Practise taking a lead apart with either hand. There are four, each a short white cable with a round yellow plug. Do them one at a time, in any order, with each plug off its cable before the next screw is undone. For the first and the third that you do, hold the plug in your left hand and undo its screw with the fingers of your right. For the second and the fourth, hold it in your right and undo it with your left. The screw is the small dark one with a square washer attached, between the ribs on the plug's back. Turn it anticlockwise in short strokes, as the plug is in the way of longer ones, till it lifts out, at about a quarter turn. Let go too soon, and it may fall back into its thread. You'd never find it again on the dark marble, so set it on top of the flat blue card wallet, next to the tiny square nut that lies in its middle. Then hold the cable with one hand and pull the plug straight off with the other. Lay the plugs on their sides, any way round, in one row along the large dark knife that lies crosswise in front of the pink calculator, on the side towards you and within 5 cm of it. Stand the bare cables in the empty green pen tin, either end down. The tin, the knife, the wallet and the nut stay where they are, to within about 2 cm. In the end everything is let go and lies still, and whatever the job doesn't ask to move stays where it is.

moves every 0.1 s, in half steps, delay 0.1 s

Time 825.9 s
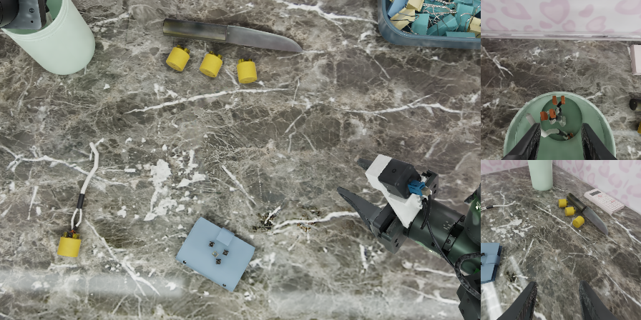C581 R540654264431548554562501578044 L430653330503581559600500495043

L501490488496500500500
L501482476494500498500
L500448460
L499416446
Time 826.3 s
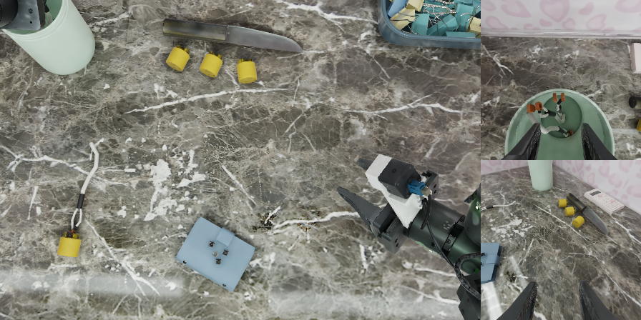C581 R540654264431548554562501578044 L430653329503582557600500495043

L498386424504500500500
L497366404510500500500
L503404392506502500500
L505464390494502500500
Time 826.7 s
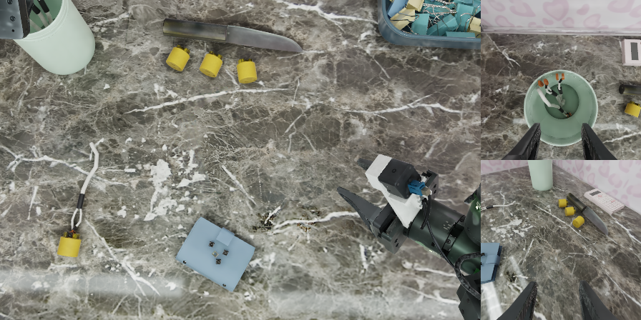C581 R540654264431548554562501578044 L429640320503582558600500495043

L509518401484504501500
L514550411476504501500
L516554413476504501500
L518540417480506503500
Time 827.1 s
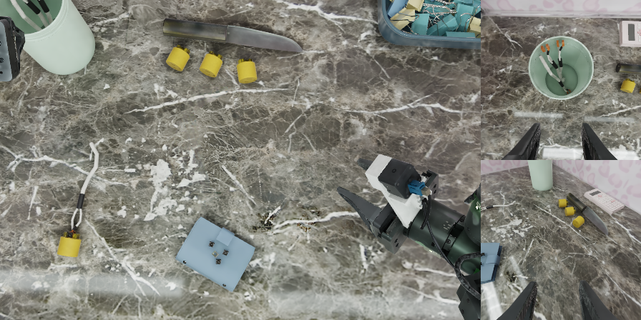C581 R540654264431548554562501578044 L429641306502586551600500495043

L524534415480508503500
L526532417480508503500
L522534421480506503500
L522542419478506503500
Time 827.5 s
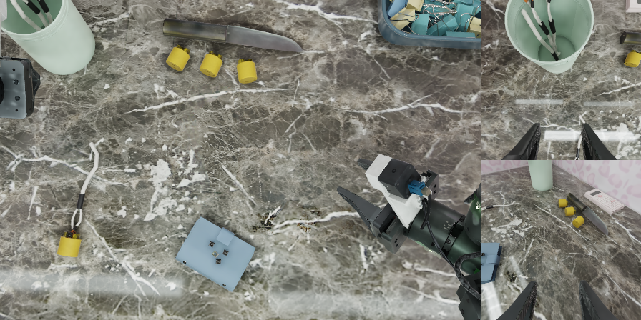C581 R540654264431548554562501578044 L432649295503591541600500492043

L520546417476506503500
L520542421478506503500
L520544421478506503500
L520546419476506503500
